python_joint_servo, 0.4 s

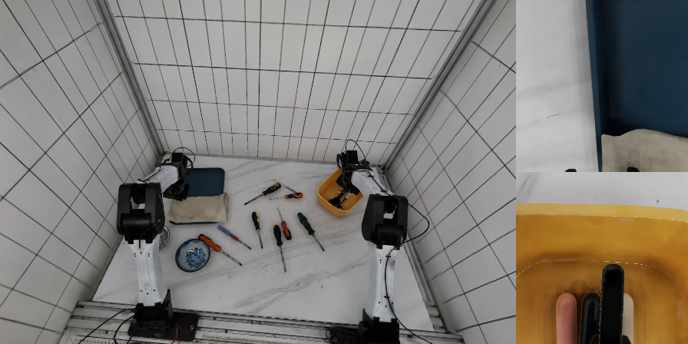R joints 0 141 117 -40 22 36, 575 -361 40, 42 -37 -83, -65 -76 1, 8. L joints 6 123 92 -45 -20 7, 453 414 37, 18 36 -91, 6 -93 -36, 29. Camera -107 21 857, 67 4 -74, 8 -100 2
right.servo_j([-0.003, 2.458, 2.042, -0.703, 0.380, 0.635])
right.gripper.move(0.008)
left.servo_j([0.112, 2.154, 1.609, -0.789, -0.356, 0.124])
left.gripper.move(0.029)

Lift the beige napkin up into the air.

right.servo_j([-0.002, 2.458, 2.015, -0.682, 0.357, 0.635])
right.gripper.move(0.000)
left.servo_j([0.108, 2.164, 1.592, -0.778, -0.365, 0.114])
left.gripper.move(0.030)
